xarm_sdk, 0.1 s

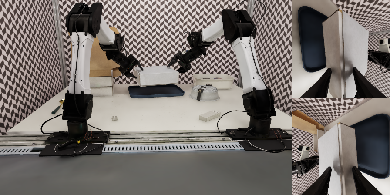R 498 -81 142, 34 71 -62, 8 -67 -73, 48. L 460 106 132, 44 -65 -62, 7 -66 75, 48. Camera -633 101 340, 95 -3 -30, -4 -100 0
right.set_servo_cartesian([498.5, -80.5, 141.7, -130.0, -16.5, -12.4])
right.set_gripper_position(459)
left.set_servo_cartesian([459.6, 106.4, 132.0, 129.6, -14.2, 22.3])
left.set_gripper_position(462)

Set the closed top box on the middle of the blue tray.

right.set_servo_cartesian([509.6, -39.5, 151.2, -123.4, -14.3, -4.3])
right.set_gripper_position(456)
left.set_servo_cartesian([496.8, 67.3, 156.2, 122.2, -16.1, 18.7])
